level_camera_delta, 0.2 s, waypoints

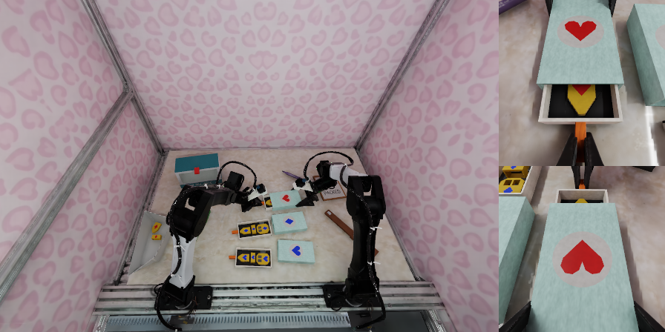R 220 866 518, -77 62 -13, -15 1 99, 80. L 45 873 490, 77 62 10, 15 -2 -99, 9. Camera 893, 0 77 64, 100 0 0

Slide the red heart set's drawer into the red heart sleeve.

R500500502500499500459 L521496506502499503491
